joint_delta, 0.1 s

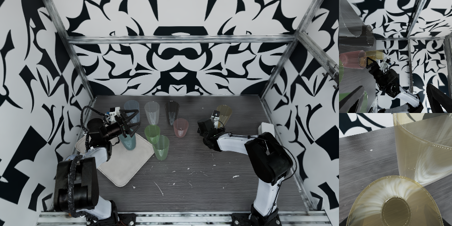R joints 30 110 60 4 38 32, 450 -174 64, 77 -27 -57, -33 -94 0, 81. L joints 8 88 38 52 64 -91, 384 208 233, 57 -82 0, -1 0 100, 90. Camera -118 66 894, 63 -1 -78, 0 -100 0

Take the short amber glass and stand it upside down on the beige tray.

R500497502496500500475 L500500500500500500501
